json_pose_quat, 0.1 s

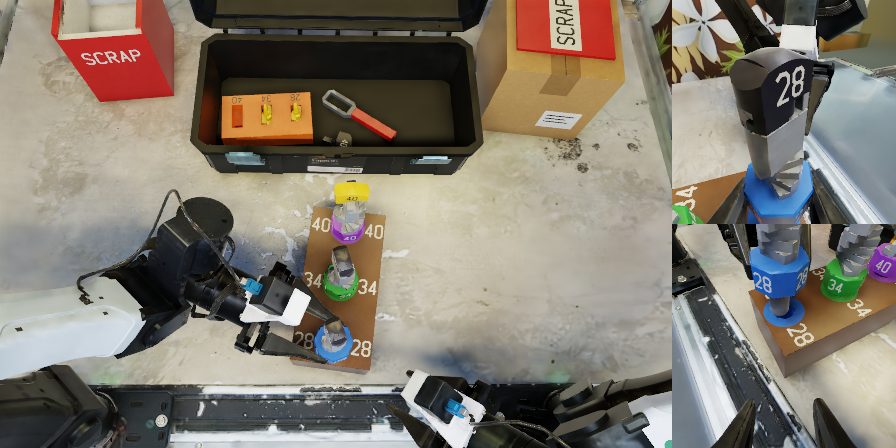R 26 -89 90, 48 69 -53, 82 -57 1, 38. L 88 9 129, -40 -90 -18, -91 41 2, 42. Camera 4 9 721, 35 -2 -94, -1 -100 2
{"right": {"position": [0.026, -0.089, 0.090], "rotation": [0.222, -0.774, -0.409, -0.429], "gripper": 0.038}, "left": {"position": [0.088, 0.009, 0.129], "rotation": [0.541, 0.422, -0.641, 0.343], "gripper": 0.042}}

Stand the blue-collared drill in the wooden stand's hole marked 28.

{"right": {"position": [0.026, -0.089, 0.091], "rotation": [0.222, -0.774, -0.409, -0.430]}, "left": {"position": [0.092, 0.007, 0.131], "rotation": [0.535, 0.423, -0.642, 0.351], "gripper": 0.025}}
